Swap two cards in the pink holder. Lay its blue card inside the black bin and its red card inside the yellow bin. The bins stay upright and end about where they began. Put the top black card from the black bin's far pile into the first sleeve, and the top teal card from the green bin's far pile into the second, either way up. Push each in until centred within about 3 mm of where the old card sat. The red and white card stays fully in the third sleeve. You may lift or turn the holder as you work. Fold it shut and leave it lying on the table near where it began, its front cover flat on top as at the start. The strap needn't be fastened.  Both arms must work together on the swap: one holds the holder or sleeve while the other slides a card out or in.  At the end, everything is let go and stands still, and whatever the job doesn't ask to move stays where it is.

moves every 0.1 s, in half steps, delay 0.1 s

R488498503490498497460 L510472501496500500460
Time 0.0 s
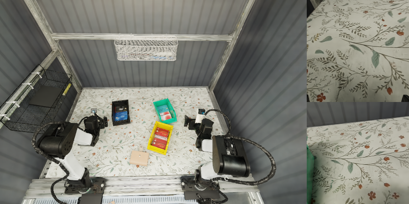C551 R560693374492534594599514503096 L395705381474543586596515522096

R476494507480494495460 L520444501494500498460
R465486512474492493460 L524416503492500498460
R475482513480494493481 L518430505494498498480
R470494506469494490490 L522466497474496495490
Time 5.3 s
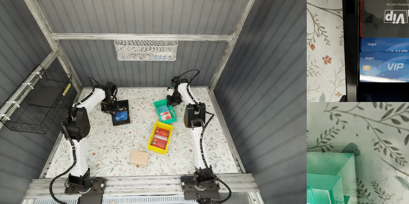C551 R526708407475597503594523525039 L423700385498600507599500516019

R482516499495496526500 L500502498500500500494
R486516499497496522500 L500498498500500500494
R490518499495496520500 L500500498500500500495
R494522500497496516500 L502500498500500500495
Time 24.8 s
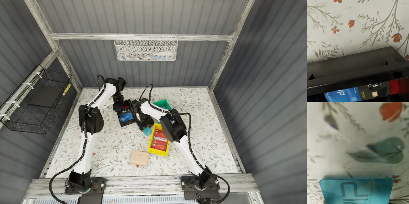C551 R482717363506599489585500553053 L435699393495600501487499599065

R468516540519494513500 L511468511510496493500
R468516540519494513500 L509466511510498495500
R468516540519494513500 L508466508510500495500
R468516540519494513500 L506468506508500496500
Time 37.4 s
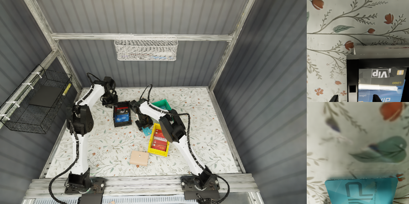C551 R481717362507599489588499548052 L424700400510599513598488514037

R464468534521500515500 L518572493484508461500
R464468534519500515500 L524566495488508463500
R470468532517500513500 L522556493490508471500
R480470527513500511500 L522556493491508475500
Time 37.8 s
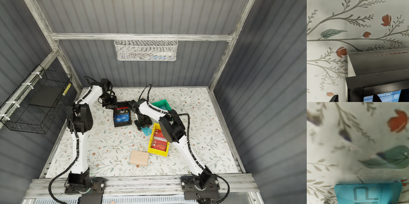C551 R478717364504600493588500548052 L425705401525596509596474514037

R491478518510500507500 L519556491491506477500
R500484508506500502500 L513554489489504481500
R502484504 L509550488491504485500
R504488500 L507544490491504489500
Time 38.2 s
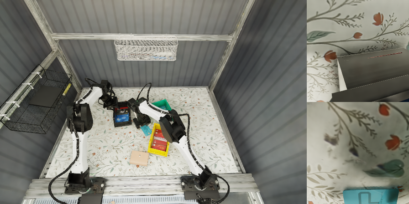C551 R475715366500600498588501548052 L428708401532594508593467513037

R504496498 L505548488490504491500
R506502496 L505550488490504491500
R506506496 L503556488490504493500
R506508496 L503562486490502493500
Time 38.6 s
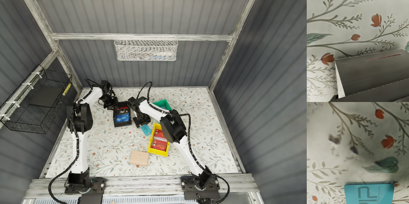C551 R475713367500600499588501548052 L428709401534594509593465512037

R504506496 L501558486490502493500
R504506496 L501550488490502493500
R502504498 L503542490490502493500
R502504498 L503540490490502493500
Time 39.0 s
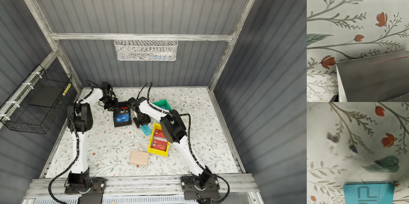C551 R476713366500600499588501548052 L428711401534594508593465512037

L501540490490502493500
L501538490490502493500
L501532490492502496500
L500520492494502498500
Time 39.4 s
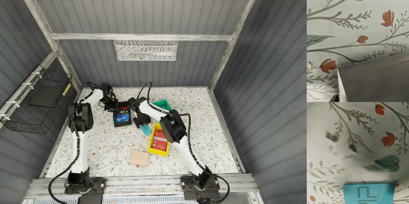C551 R476713366500600498588501548052 L428715400536593506592464513037

L502506496
L502506494
L502506496
L500506496
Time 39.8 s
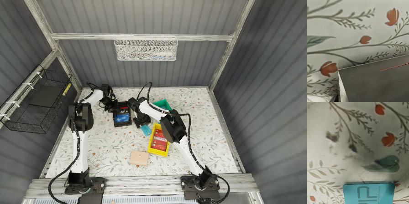C551 R476713366500600498588501548052 L428715400537593505592463513037

L500506496
L500506496
L500504496
L498506496
L498504496
L498504496
L498504496
L498504496
L498504496
L498504496
L498504496
L498504498
L498504496
R504502502500498500514 L498504492
R508504504500496500514 L501502486
R512504505500494500508 L501504482
R514506505500492500500 L501502480
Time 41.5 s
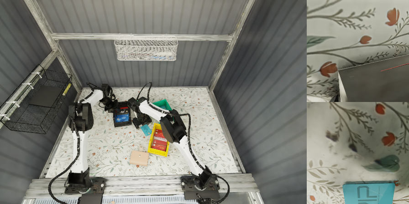C551 R476714366501600498587500549066 L428716400538592505592462513037

R516506509500492502500 L499502480
R515502513502492502500 L497502482
R509498515504494504500 L497502482
R503494510504494504500 L497502482
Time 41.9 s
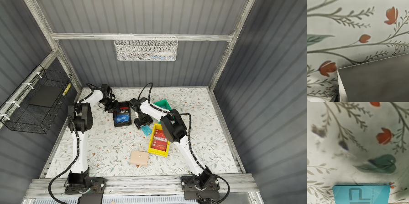C551 R479715366502600496586500551066 L429716400539592506591461512037

R500496508504496504500 L497502482
R498498508504496504500 L497502482
R498504508504498504500 L497502482
R498508508 L497502482
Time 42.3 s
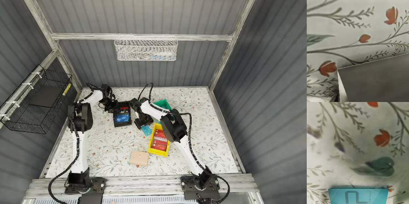C551 R479716367502600496585500552066 L429716400539592506591461512037

R498510508 L497502482
R498512508 L497502482
R498510508 L497502482
R500506506 L497502482
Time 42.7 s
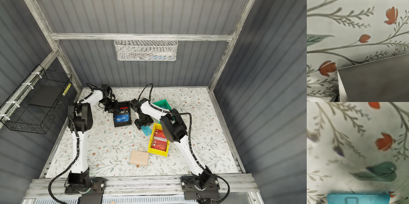C551 R479718367502600497585500553066 L429716400539592506591461512037

R500506506 L497502482
R500506506 L497502482
R500506506 L497502482
R500506506 L497502482
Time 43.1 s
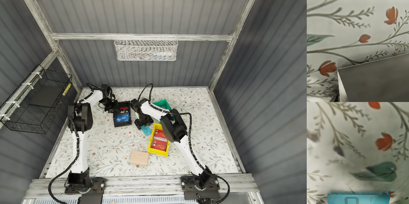C551 R479718367501600497585500553066 L429716400539592506591461512037

R500506506 L497502482
R500506506 L497502482
R502506504 L497502482
R502506504 L497502482
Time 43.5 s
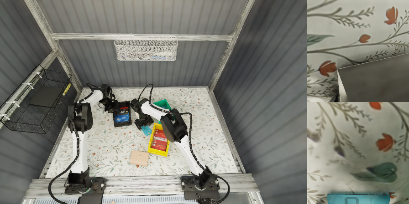C551 R479718367500600497585501553066 L429716400539592506591461512037

R500506504 L497502482
R502506504 L497502482
R500506504502500500495 L497502482
R500506502500500500495 L497500482
R502504502500500500495 L497500482
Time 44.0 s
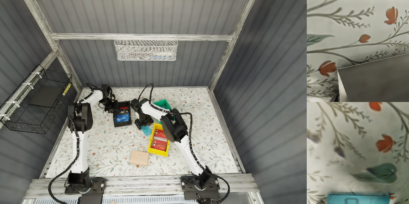C551 R479718367500600498585501553063 L429716400539592506591461512037

R502506500500500498495 L497500482
R502506498500500498495 L497498482
R502504498498500498495 L497498482
R502506496498500498495 L497496482
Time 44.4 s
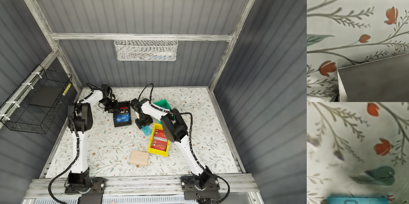C551 R479718368499600498585501553056 L429716400539592506591461512037

R504504496498500498495 L497496482
R504504496498500498495 L497494482
R504504494498500498495 L497494482
R504504494496500498495 L497492482
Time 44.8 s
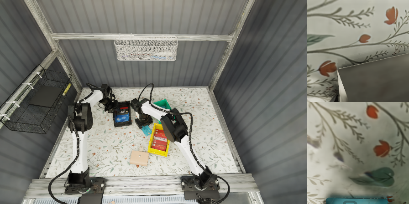C551 R478718368499600499585501553053 L429716400539592506591461512037

R504506494496500498508 L497492482
R504504494 L497490482
R502504496 L497490482
R502504496 L495482482
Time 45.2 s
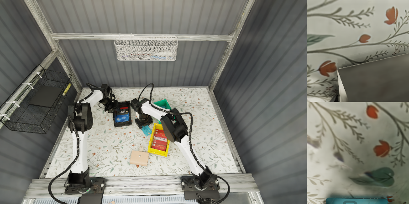C551 R478718368499600499585501553053 L429716400539592506591461512037

R502504496 L493476482
R502504496 L487462481
R502504496 L483448483
R502504496 L479428489
R502504496 L480410499506500500500
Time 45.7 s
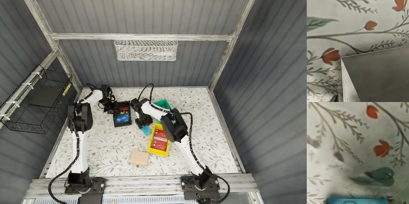C551 R478718368499600499585501553053 L428715396537593500592463514037

R502504496 L477398511512500499500
R502504496 L479398513516500499500
R502504496 L483400513516500499500
R502504496 L491412512516500499500
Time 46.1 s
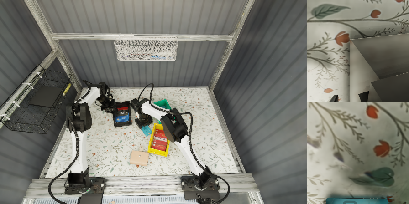C551 R478718368499600499585501553053 L424709395536593497592465516037

R502504498 L493412514518500499500
R502504498 L493414514520500501500
R502504498 L493412516522500501500
R502504498 L493408518524500501500
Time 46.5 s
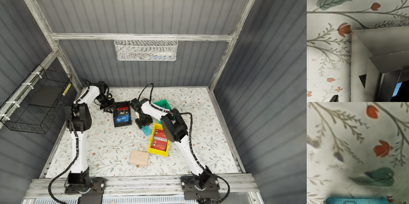C551 R478718368499600499585501553053 L424707394535594495593467516037

R502504498 L493404520524498501500
R502504498 L493402520526498501500
R502504498 L495402520526498501500
R502504498 L497408520524498499500
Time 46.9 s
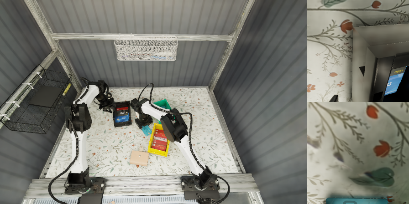C551 R478718368499600498585501553053 L423704393533594495594468516037

R502504498 L497416520524498499500
R502504498 L499422520524498497500
R502504498 L499426518522498497500
R502504498 L499426520522498497500
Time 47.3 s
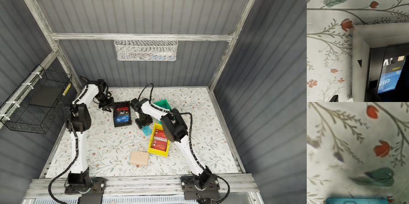C551 R478718368499600498585501553053 L422703393532595496594469516037

R502504498 L499426518522498497500
R502504498 L499430518522498497500
R502504498 L501442516518498497500
R502504498 L501466514512500497500
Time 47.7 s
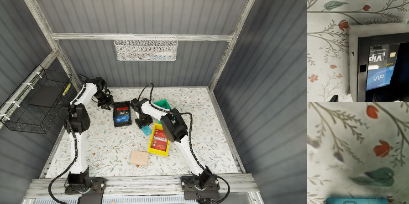C551 R478718368499600498585501553053 L422696394532595501594468514037

R502504498 L503492510506500498500
R502504498 L504508504
R502504498 L504512502
R502504498 L502512498
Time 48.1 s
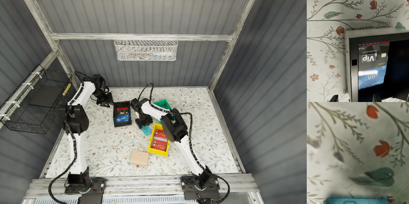C551 R478718368499600498585501553053 L422692396533594507594467512037

R502504498 L502512496
R502504498 L502512496
R502504498 L502510496
R502504498 L502508498
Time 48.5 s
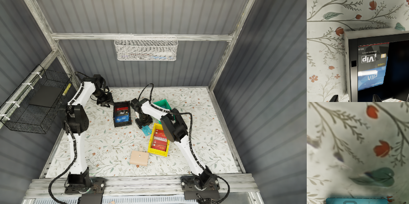C551 R478718368499600498585501553053 L422692396533594507593466512037

R502504498 L500508498
R502504498 L500508498
R502504498 L500508498
R502504498 L500508498
R502504498 L500508498
R502504498 L500506498
R502504498 L500506498
R502504498 L500506498
R502504498 L500504498
R502504498
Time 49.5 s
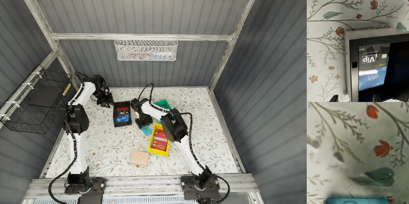C551 R478718368499600498585501553053 L422693396533594506593466512037

R502504498
R502504498
R502500498 L508500498496484502528
R502496498 L514500499494468502528
R500494498 L518500501494454504516
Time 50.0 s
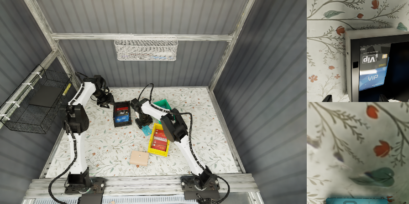C551 R478718368499600498585501553053 L422694396533594505593467516057

R500492498500502498500 L520490507498446506500
R494492502500506498500 L519474513504442508500
R490492503500510500500 L517458519507440510500
R486492505502514500500 L513452523509440511500
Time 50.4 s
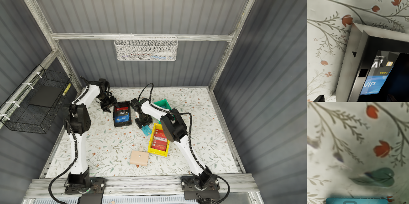C551 R478718368500600497585501553053 L426700393529596502587472541065

R480494507504516500500 L513454523509438511500
R477494509504516502500 L511460517505438510500
R475494511506514502500 L511464515505438510500
R477494511508510504500 L513462515506438508500
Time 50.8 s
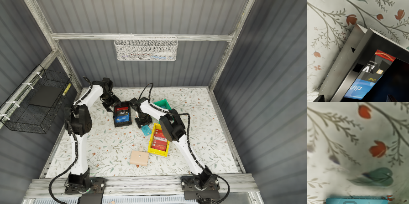C551 R478718368502600495588501547053 L429699394523597507574478564065

R477494511508506504500 L517462513506438508500
R479494513510504505500 L519460513506438506500
R479494513510504505500 L519460513506438506500
R481496513510502505500 L517460515506438508500
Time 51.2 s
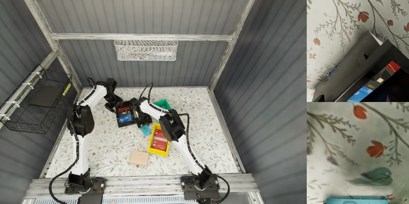C551 R478718368502600494590501545053 L432699394516598508554484582065

R481494513510502505500 L517460517506438508500
R481494513510502505500 L517468515504438508500
R481494511510502505500 L514484509497436510500
R483494511508500504500 L500496502495452510500
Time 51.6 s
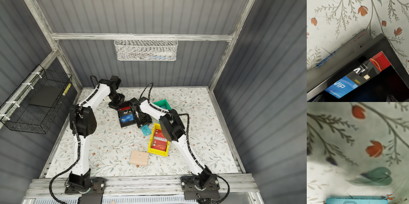C551 R478718368502600494590501543053 L437695396511599513530484594065

R485496509508498504500 L498498500495454510500
R490496507506498502500 L496494498495454510500
R496496502 L498488504497460510500
R498496500 L504490502497458510500
